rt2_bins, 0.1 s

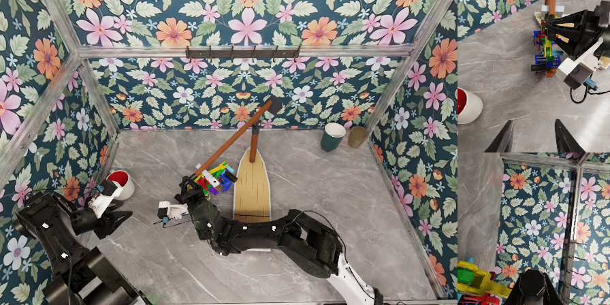R 360 201 175, 91 41 -3, -2 10 99, 18. L 248 368 208, 58 -58 -58, -71 -70 -1, 45. Camera -107 72 900, 63 -1 -78, -1 -100 0

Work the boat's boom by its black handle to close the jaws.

0 128 128 126 126 127 128 243 128 128 128 128 128 128 133
